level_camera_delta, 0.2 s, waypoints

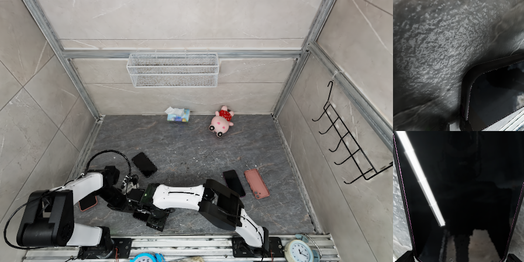R -143 863 227, 2 100 -1, 30 0 95, 72. L -291 870 259, 44 87 -22, 84 -48 -24, 12. Camera 888, 0 77 64, 100 0 0

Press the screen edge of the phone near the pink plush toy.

R502508500499500498499 L521480511504497484499
